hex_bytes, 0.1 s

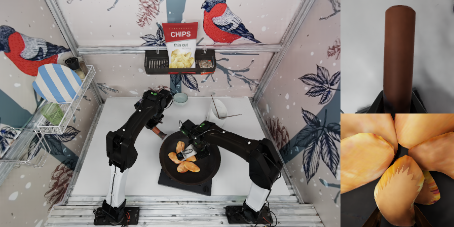R 137 792 386, 6 99 9, -40 -6 91, 39. L -115 701 510, -29 94 19, 60 2 80, 31. Camera 884, -1 77 64, 100 1 0

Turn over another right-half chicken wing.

7E97CA7EE7F87B79329C4800800800800800800B9B
